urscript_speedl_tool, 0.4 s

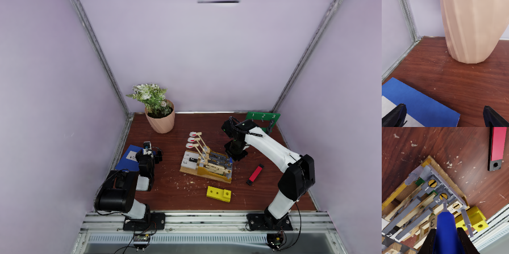R 210 728 391, 1 100 -1, 57 -2 -82, 23. L -257 789 482, -18 28 94, 98 8 17, 86. Camera 884, -1 77 64, 100 1 0

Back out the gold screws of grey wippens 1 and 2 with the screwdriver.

speedl(in_tool([0.001, 0.000, 0.002, 0.00, 0.00, 0.01]), a=5) # right
rq_move(220) # right
speedl(in_tool([0.000, 0.000, 0.000, 0.00, 0.00, 0.00]), a=5) # left
rq_move(0) # left
